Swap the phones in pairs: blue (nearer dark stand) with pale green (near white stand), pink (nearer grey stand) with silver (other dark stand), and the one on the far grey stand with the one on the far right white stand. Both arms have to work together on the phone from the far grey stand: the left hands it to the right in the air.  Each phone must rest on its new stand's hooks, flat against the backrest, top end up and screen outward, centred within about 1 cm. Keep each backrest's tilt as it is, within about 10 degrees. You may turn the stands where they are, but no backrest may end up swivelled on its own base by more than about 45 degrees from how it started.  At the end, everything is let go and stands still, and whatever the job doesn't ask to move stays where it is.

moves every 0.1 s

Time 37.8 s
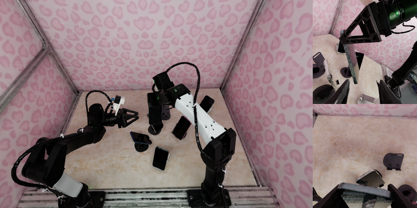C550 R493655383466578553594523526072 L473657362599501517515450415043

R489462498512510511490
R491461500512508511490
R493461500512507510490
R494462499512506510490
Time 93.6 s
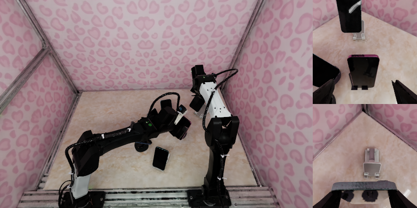C550 R568669408537581545570508429071 L529675361563560550562500422090

R518521500494505494490 L501512502500498503500
R516521500494505495490 L501511502
R513519500495504495490 L501507501
R511518500495503495490 L500502500
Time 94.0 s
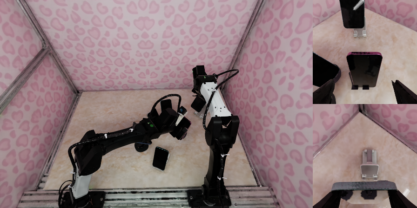C550 R570670408539581544568506427071 L529678362561562550563501422090

R510517500495503495490
R509516500495503496490 L500497500
R509516499495503496490 L500497500
R509516499495503496490 L500498500
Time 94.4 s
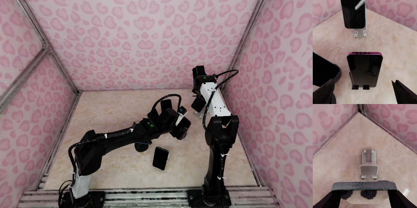C550 R570671408540581542568505427071 L529678362560561551563501423090

R508514499496502496490 L500498500
R506509499497501497490
R503503498
hold
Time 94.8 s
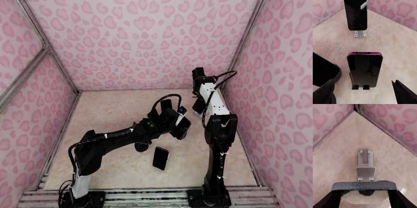C550 R572674408543581539567501425071 L529678362560561551563501423090

hold
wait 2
R504503505501500500490 L502501502
R508506510502501500490 L503504504
R515511518505501500490 L506507508
